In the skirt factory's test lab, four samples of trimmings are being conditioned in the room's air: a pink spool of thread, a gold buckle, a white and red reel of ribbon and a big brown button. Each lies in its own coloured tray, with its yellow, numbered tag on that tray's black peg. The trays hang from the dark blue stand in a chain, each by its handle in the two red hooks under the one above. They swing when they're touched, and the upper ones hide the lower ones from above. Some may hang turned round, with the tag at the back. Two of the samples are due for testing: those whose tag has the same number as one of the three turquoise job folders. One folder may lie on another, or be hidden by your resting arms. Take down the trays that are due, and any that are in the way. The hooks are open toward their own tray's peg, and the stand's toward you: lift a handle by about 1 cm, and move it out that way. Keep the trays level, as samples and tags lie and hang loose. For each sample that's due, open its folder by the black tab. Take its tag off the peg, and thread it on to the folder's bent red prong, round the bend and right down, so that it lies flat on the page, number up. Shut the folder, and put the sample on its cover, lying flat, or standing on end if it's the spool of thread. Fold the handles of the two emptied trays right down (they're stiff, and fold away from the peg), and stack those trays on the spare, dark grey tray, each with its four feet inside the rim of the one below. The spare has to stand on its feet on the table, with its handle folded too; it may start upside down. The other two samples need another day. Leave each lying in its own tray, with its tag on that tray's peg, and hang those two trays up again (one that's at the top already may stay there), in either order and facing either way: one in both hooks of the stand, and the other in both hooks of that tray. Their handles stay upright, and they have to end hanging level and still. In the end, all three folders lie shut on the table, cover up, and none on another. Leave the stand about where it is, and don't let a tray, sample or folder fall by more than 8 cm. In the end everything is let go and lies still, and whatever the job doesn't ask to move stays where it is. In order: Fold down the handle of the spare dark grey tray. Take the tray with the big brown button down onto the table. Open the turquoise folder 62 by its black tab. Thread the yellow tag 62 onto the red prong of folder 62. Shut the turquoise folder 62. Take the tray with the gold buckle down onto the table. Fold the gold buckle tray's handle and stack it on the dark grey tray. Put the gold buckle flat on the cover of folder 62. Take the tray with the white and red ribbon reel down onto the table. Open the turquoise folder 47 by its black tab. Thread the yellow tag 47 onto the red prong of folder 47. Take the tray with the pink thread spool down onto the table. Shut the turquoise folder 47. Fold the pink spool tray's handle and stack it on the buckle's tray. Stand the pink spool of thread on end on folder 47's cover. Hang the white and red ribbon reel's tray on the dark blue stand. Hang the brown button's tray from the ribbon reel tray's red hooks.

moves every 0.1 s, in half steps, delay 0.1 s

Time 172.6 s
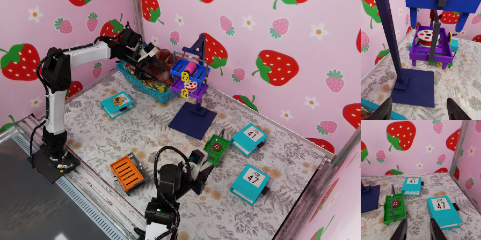C549 R519693377570516569570502429029 L475693481585531459458494409069

L526448469497514479500
L522456470498512483500
L519462470498512486500
L519466470498512486500
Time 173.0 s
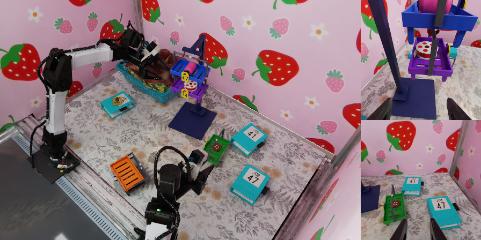C549 R519693377570516569570502429029 L479691479586526457456497410069

L517466471498512489500
L513468472498510489500
L507466475499510490500
L503464479501510489500
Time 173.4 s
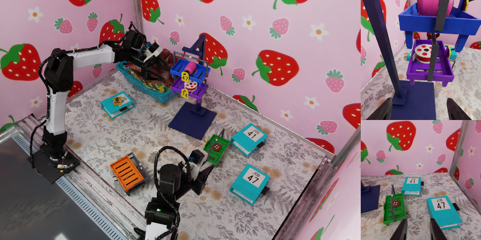C549 R519693377570516569570502429029 L482691478586525456455496411069

L501464480501510489500
L501464480501510489500
L500466479499510490500
L501468480501508492500
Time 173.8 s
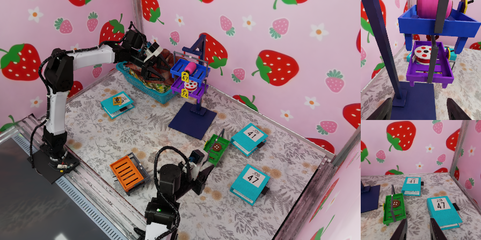C549 R519693377570516569570502429029 L482690477586523455454497411069

L500472484502506493500
L499474490503504495500
L497478497
L497480500
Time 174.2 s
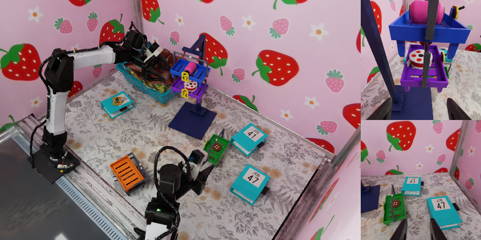C549 R519693377570516569570502429029 L482689476585521452452496413069

L497484500
L497490500
L496492498
L497492500
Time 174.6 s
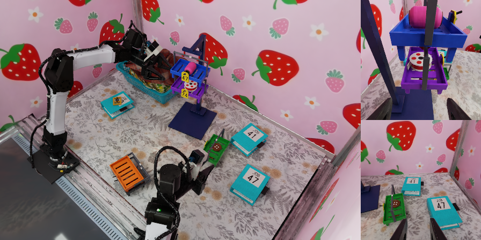C549 R519693377570516569570502429029 L483688476585521452451497413069

L497494500
hold
hold
hold
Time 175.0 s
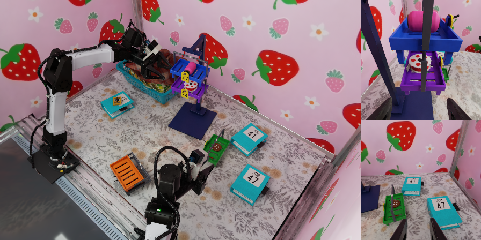C549 R519693377570516569570502429029 L482686475585521452451498413069

hold
hold
hold
hold
L501502501500500500462
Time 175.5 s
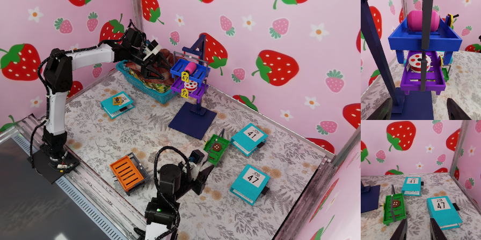C549 R519693377570516569570502429029 L482686475585521452451498413069

L501502501500500500462
L501502501500500500480
hold
hold
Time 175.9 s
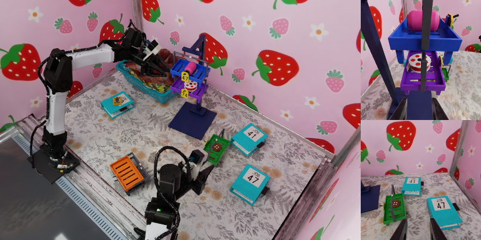C549 R519693377570516569570502429029 L482686475585521452451499413031

hold
L513502491
L525500483
L532500479
L526502485
L525502492
L521504497
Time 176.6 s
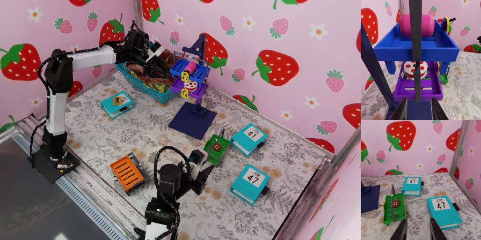C549 R519693377570516569570502429029 L485686472584520450450499414031

L523504496
L526506493
L526506493
L527506495
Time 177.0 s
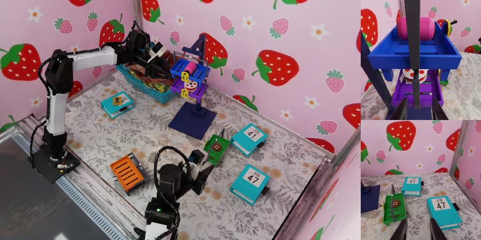C549 R519693377570516569570502429029 L487685470585520451450500414031

L523508499
L518512503
L515514505
L514516507
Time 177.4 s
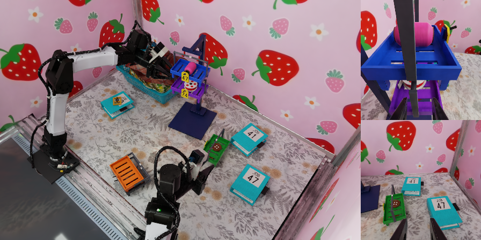C549 R519693377570516569570502429029 L489684469585520451450500413031

L514516507
L512516505
L512516505
L510516505
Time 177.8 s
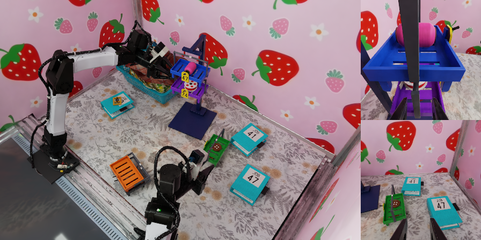C549 R519693377570516569570502429029 L490685469585520452451500413031

L505510503
hold
hold
hold
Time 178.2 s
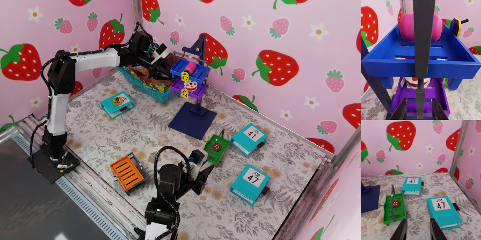C549 R519693377570516569570502429029 L491687470585521452451498413031

hold
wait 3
L499498499500502500469
L499498499500502500469
L499498499500500500490
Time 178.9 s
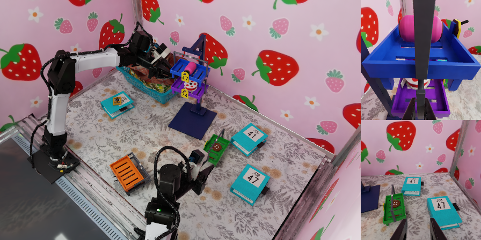C549 R519693377570516569570502429029 L491686470585521452451499413009

L499500499500500500494
L499500499500500500494
L499500499500502500494
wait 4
L496492496
L496484493
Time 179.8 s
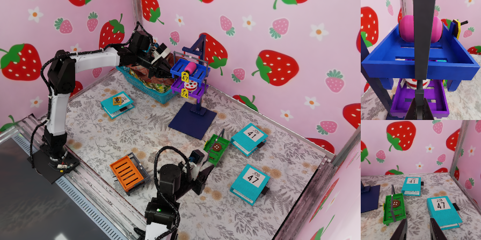C549 R519693377570516569570502429029 L490686470585521452451498413008

L492482488
L491482484
L490480482
L490480482
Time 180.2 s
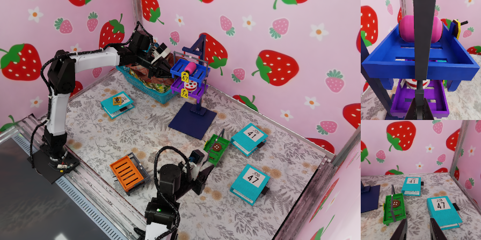C549 R519693377570516569570502429029 L490686469585522452451497413008

L490480482
L490480485
L490480485
L489480488
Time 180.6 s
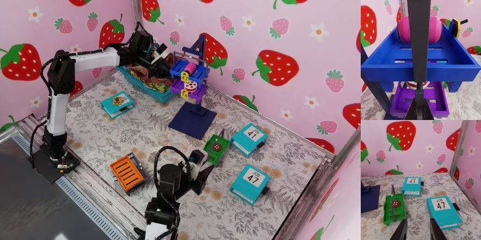C549 R519693377570516569570502429029 L490686468585522451451497413008

L492484494
L497490500
hold
L501504504
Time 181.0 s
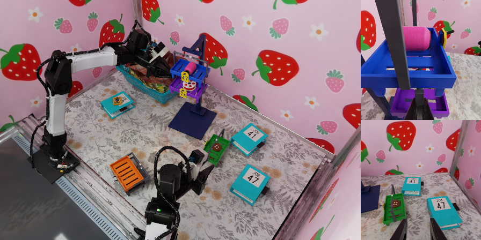C549 R519693377570516569570502429029 L489683467585521451450499413008

L501504504
L501504504
L503504503
L501504504
L501504504
L501504504
L501502501
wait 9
L499512496
L496520490
L495532491
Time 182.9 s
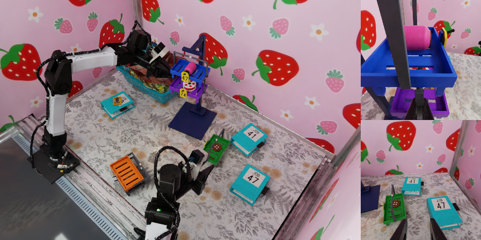C549 R519693377570516569570502429029 L489685467585521451450498413008

L495530491
L498526494
L499524496
L483514472503498495494
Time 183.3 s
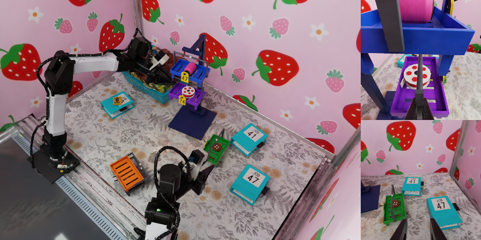C549 R519693377570516569570502429029 L488693466584522451450496413008

L469504450
L456488429
L454460424508500491494
L465450443508500488494
